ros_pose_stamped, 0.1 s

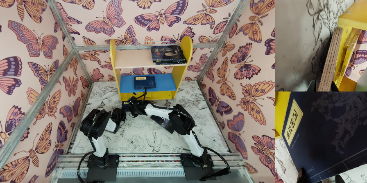R 363 132 56, 46 39 -80, -62 -51 -60, 35. L 375 192 31, 85 -22 -48, 49 2 87, 18. Camera -126 66 883, 64 1 -77, -1 -100 -2
right_pose: {position: {x: 0.3631, y: 0.1324, z: 0.0557}, orientation: {x: -0.858, y: 0.403, z: -0.130, w: 0.290}}
right_gripper: {position: 0.0352}
left_pose: {position: {x: 0.3753, y: 0.1919, z: 0.0307}, orientation: {x: 0.640, y: 0.574, z: 0.283, w: 0.425}}
left_gripper: {position: 0.0182}

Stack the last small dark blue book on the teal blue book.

right_pose: {position: {x: 0.3863, y: 0.1310, z: 0.0908}, orientation: {x: -0.834, y: 0.411, z: -0.164, w: 0.330}}
right_gripper: {position: 0.0351}
left_pose: {position: {x: 0.3806, y: 0.1866, z: 0.0361}, orientation: {x: 0.641, y: 0.558, z: 0.289, w: 0.441}}
left_gripper: {position: 0.0000}
